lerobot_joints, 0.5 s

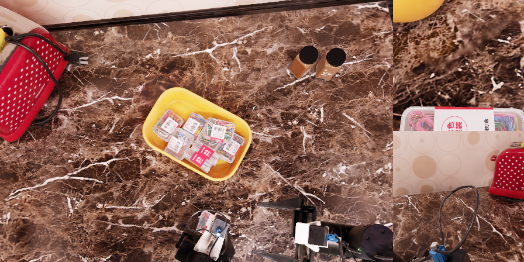R joints 22 56 12 42 -60 -1, 200 -95 220, 24 97 -1, 97 -24 -2, 76. L joints -71 95 39 2 -28 -27, 199 -7 48, 62 -33 -72, -53 -85 -7, 68. Camera 232 16 951, 22 -2 -98, -11 -99 -1
{"right_j1.pos": 21.5, "right_j2.pos": 56.1, "right_j3.pos": 12.2, "right_j4.pos": 41.8, "right_j5.pos": -59.8, "right_j6.pos": -1.5, "right_grip.pos": 85, "left_j1.pos": -70.6, "left_j2.pos": 95.3, "left_j3.pos": 39.5, "left_j4.pos": 1.7, "left_j5.pos": -27.9, "left_j6.pos": -26.6, "left_grip.pos": 77}

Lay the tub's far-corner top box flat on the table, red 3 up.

{"right_j1.pos": 21.5, "right_j2.pos": 56.1, "right_j3.pos": 12.2, "right_j4.pos": 41.8, "right_j5.pos": -59.8, "right_j6.pos": -1.5, "right_grip.pos": 86, "left_j1.pos": -71.2, "left_j2.pos": 98.7, "left_j3.pos": 36.3, "left_j4.pos": 13.8, "left_j5.pos": -30.1, "left_j6.pos": -28.4, "left_grip.pos": 64}
